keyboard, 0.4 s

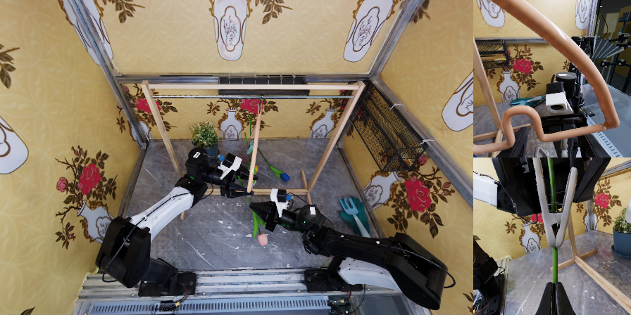R 63 657 328, -93 -7 36, 34 20 92, 3. L 51 557 351, 96 -1 -28, -28 0 -96, 52. Camera 894, 0 77 64, 100 -1 0

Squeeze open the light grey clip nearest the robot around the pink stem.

R> s1 x3 L> z14
